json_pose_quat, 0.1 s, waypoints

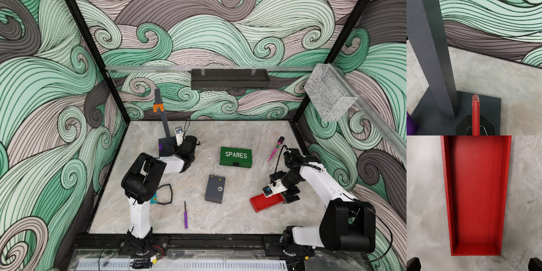R 204 -293 82, -4 12 -99, 94 34 0, 93. L 491 191 119, 88 37 -30, 39 -92 0, 5. Camera -123 49 879, 64 1 -77, 0 -100 0
{"right": {"position": [0.204, -0.293, 0.082], "rotation": [0.051, -0.574, -0.817, -0.038], "gripper": 0.093}, "left": {"position": [0.491, 0.191, 0.119], "rotation": [0.119, -0.791, -0.160, -0.579], "gripper": 0.005}}

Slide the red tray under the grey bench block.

{"right": {"rotation": [0.053, -0.575, -0.816, -0.039]}, "left": {"position": [0.492, 0.190, 0.119], "rotation": [0.120, -0.790, -0.158, -0.580], "gripper": 0.000}}
